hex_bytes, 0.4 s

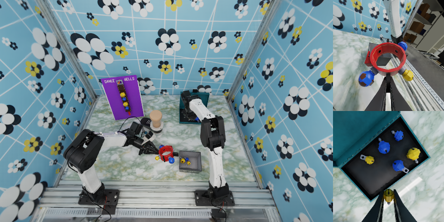R 176 809 596, 21 95 25, 75 0 -66, 20. L -53 764 317, 90 18 -40, -32 -33 -89, 8. Camera 880, 0 78 63, 100 0 0

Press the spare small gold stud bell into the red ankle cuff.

5809437637688039F0FFF800800800800800800FFF
